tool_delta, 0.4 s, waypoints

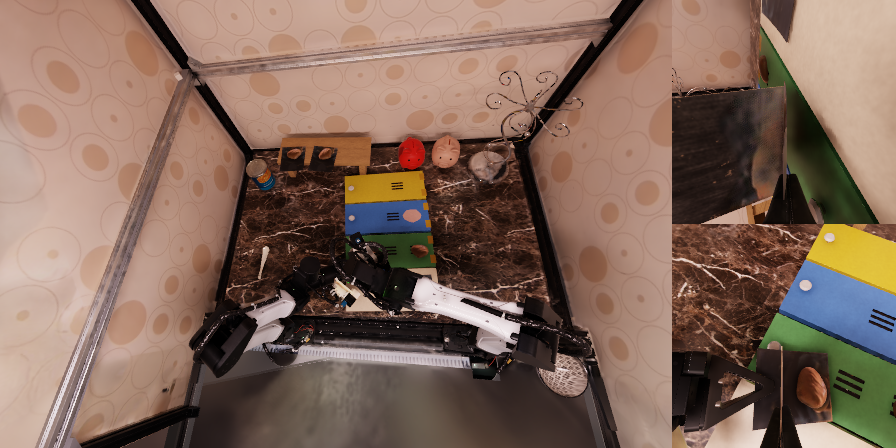R -25 788 209, -26 76 59, 91 -1 42, 2. L -56 874 216, 84 37 39, -33 93 -17, 2. Camera 962, -13 92 38, 99 14 0

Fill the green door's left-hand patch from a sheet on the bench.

R489517513499498500498 L501495500503500502498
